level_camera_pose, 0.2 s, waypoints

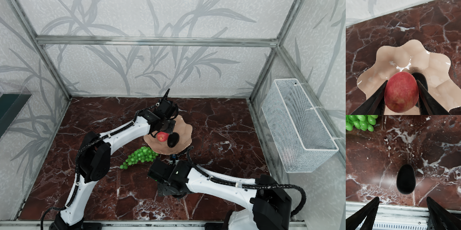R 22 801 267, -2 97 24, 100 0 10, 93. L -21 797 573, 18 82 55, 95 1 -32, 53. Camera 902, 1 78 63, 100 -1 0
R505700317498597524600500510093 L495699393518582555595501468053

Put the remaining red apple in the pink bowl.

R508700317499596528600499506094 L495699396516578560596500474046
